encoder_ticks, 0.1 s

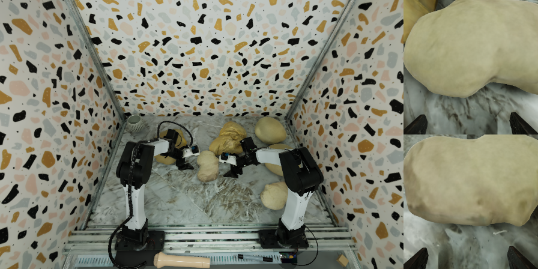R joints 17 112 60 -19 -41 -60, 334 -87 28, 5 70 -71, 100 -8 -1, 82. L joints -14 120 74 -29 41 69, 379 95 32, 3 -69 -72, -100 -3 -2, 82. Camera -127 62 878, 64 -2 -77, -1 -100 2
2241,3317,2731,1832,1585,1361,82,1892,3410,2892,1716,2518,2833,82

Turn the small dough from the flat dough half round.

2240,3333,2740,1843,1574,1359,82,1896,3451,2900,1731,2526,2841,82
